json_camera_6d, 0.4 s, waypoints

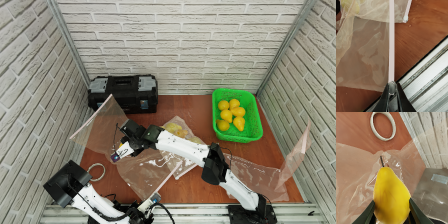R -198 166 826, -56 32 76, -55 -83 -6, 46. L -93 398 746, 22 -5 97, 72 68 -13, 12. Camera 883, 0 -63 -78
{"right": {"position": [-0.198, 0.166, 0.826], "rotation": [-0.614, 0.457, -0.644, -0.555, -0.830, -0.060], "gripper": 0.046}, "left": {"position": [-0.093, 0.398, 0.746], "rotation": [0.652, -0.734, -0.189, 0.724, 0.677, -0.132], "gripper": 0.012}}

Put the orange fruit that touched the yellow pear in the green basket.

{"right": {"position": [-0.197, 0.172, 0.833], "rotation": [-0.616, 0.462, -0.638, -0.570, -0.820, -0.044], "gripper": 0.042}, "left": {"position": [-0.093, 0.398, 0.746], "rotation": [0.652, -0.734, -0.188, 0.724, 0.677, -0.132], "gripper": 0.009}}
